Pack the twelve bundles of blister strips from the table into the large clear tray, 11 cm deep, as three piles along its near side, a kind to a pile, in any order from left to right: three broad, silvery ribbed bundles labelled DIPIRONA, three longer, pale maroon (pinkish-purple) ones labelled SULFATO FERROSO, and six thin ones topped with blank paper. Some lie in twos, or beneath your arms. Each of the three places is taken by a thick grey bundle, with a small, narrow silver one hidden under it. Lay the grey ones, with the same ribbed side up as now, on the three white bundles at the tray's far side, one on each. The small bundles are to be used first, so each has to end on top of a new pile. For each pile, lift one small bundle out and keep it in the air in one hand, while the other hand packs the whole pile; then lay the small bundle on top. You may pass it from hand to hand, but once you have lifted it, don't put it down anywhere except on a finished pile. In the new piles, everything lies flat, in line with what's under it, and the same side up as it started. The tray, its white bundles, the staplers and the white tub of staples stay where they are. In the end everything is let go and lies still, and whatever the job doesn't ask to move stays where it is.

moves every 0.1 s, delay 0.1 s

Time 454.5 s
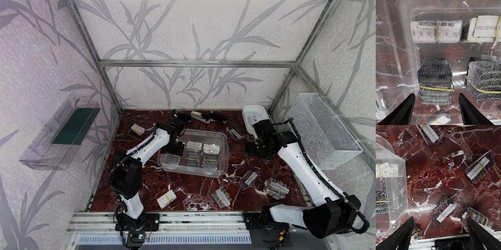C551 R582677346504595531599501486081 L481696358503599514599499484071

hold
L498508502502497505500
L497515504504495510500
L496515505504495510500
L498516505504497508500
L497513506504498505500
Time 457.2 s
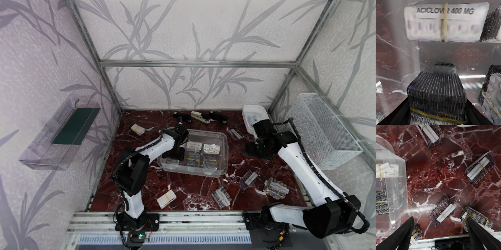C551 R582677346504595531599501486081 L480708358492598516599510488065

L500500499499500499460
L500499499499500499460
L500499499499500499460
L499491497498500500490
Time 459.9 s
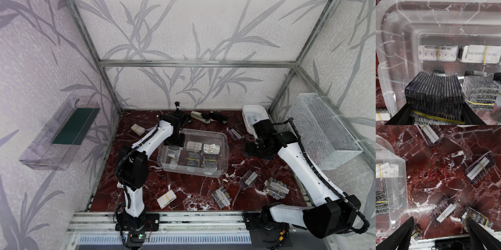C551 R582677346504595531599501486081 L484692370501599517599501488059

L507511539498503499490
L505510526498503500490
L503518519498502500490
L502524514497502500490
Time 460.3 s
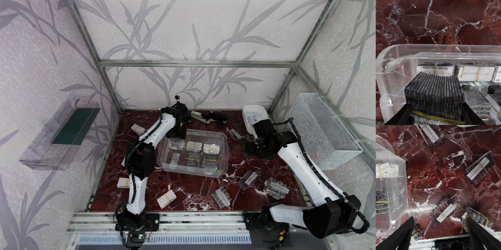C551 R582677346504595531599501486081 L486692382503598518599499487059

L502528516498501500490
L503524516
L502522513
L502520510
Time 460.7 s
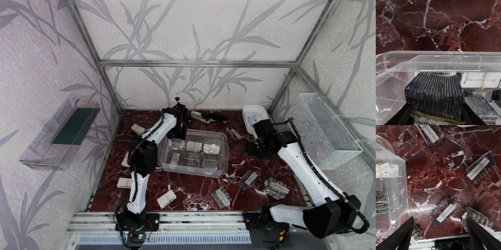C551 R582677346504595531599501486081 L487697384503599515599499487059

L501521508
L500524505499501500490
L499524503
L499523503
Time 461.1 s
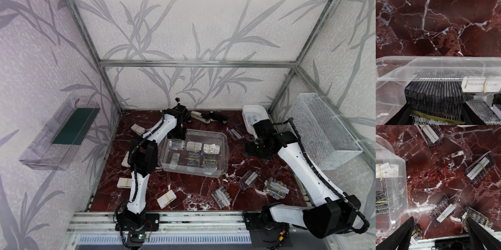C551 R582677346504595531599501486081 L487699385504599516599499487059

L499524503498501501490
L499522503
L499518504
L499518503
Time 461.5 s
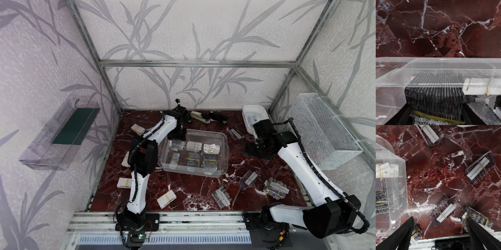C551 R582677346504595531599501486081 L487701385504599516599498487059

L499518503
L498518502
L498518502
L498516501
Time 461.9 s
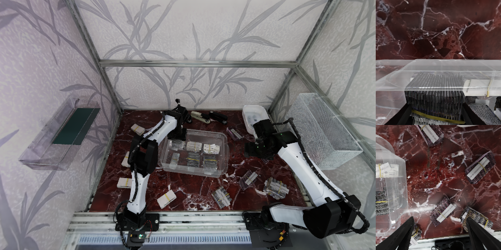C551 R582677346504595531599501486081 L487702385504599516599499487059

L499511501
L500504501
hold
hold
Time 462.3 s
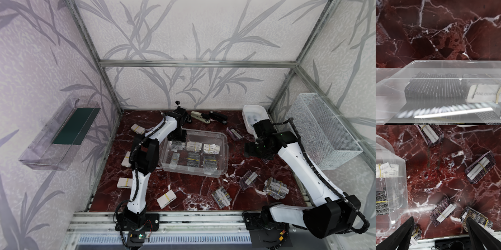C551 R582677346504595531599501486081 L487705385503599514599499486058

L500500501500500500515
L500500501500500500515
L500500501500500500514
hold
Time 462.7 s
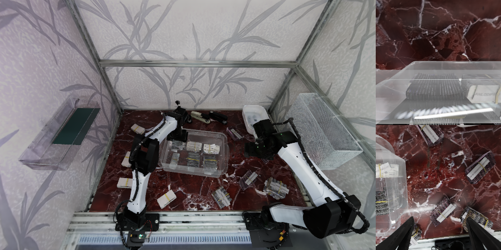C551 R582677346504595531599501486081 L487705386503599515599499486072

hold
hold
R488496500499502500500 L499487495498500501500
R477491501498504501500 L497474492496500501500
R465495502497504501500 L497465493497500501500
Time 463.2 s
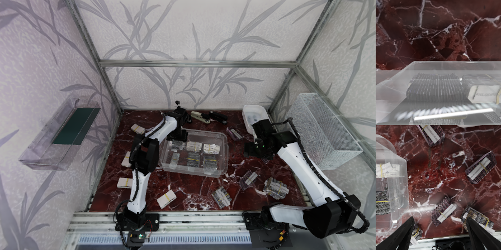C551 R580676347503595532599502487081 L486705385503599514599499486072

R463503502496505500500 L497463493499500501500
R464511500495506499500 L495469491
R464512500496506498500 L492474489499501501500
R464510502497506498500 L490474489501501500500
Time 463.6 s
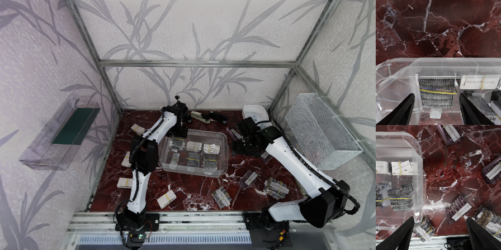C551 R565676348500596529599503489081 L486695386503599514599499486072

R465509502497506498500 L488474489
R465510503497506499500 L482471484504501499500
R465511502497505498500 L477470479505501499500
R465511501497504498500 L474471476506502498500
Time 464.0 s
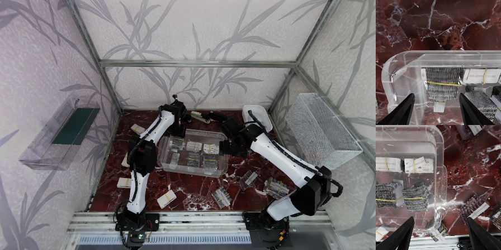C551 R551679349500596526599504488081 L482693383502599513599500485072

R464512501497504498500 L472471479508502498500
R465512501497504498500 L470474479508502498500
R465513501497504497500 L468476477507502498500
R479511499498504497500 L479480485506502498500
